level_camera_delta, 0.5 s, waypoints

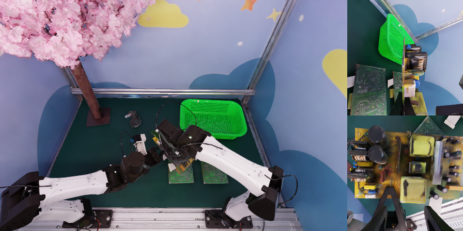R -6 644 331, -22 91 36, 67 41 -62, 54. L -39 677 366, 61 26 75, 50 -86 -11, 2. Camera 879, 1 77 63, 100 -1 0

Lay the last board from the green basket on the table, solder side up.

R514460492507504498500 L503476499502501488498
